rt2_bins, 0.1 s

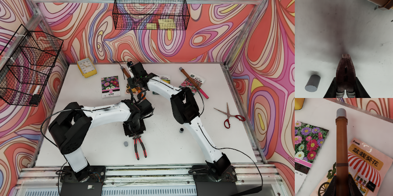R 535 102 59, 60 41 -69, 53 -85 -5, 19. L 189 67 40, -2 -4 -100, 27 -96 4, 25. Camera -144 14 854, 57 -1 -82, -1 -100 1

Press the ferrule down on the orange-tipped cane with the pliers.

0 128 128 125 128 128 128 255 128 128 126 128 128 128 255
